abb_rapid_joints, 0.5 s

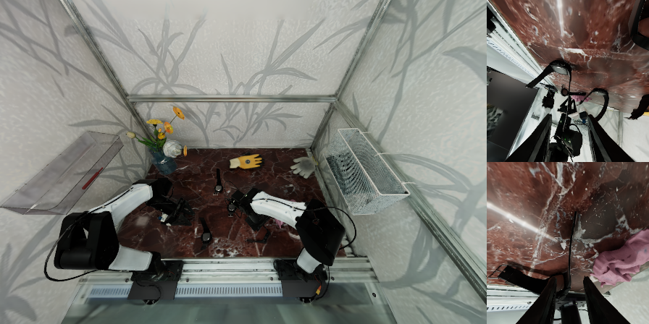R joints 49 97 62 -67 12 11, 181 -145 64, 1 -28 -96, 63 -74 22, 37. L joints 0 88 53 -72 45 -90, 186 185 117, -22 -71 -67, 96 -3 -28, 47. Camera -53 -58 800, 64 0 -77, 0 -100 0
T_ROB_R: MoveAbsJ [49.5,96.9,62.1,-66.7,11.6,10.5], vmax, fine, tool0;
T_ROB_R: g_MoveTo 36.8;
T_ROB_L: MoveAbsJ [-0.3,87.5,52.8,-71.7,45.5,-89.5], vmax, fine, tool0;
T_ROB_L: g_MoveTo 46.9;

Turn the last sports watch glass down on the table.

T_ROB_R: MoveAbsJ [47.8,98.7,57.3,-59.2,11.3,8.4], vmax, fine, tool0;
T_ROB_R: g_MoveTo 37.1;
T_ROB_L: g_MoveTo 48.4;
